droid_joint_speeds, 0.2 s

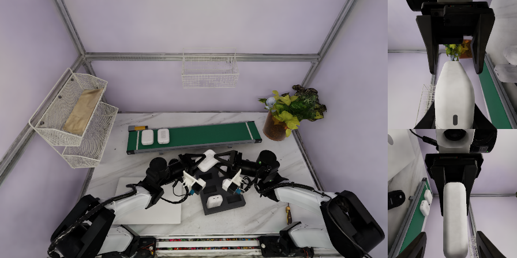R joints 25 77 27 49 -49 -90, 260 -35 228, 26 97 -2, 2 1 100, 61. L joints -34 76 26 49 30 90, 267 22 232, 44 -90 -1, -1 0 -100, 27. Camera -119 70 887, 64 -2 -77, -2 -100 1

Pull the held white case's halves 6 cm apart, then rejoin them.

[0.21, 0.01, -0.02, 0.04, 0.14, 0.02, 0.45, 0.00, 0.00, 0.00, 0.00, 0.00, 0.00, 0.87]
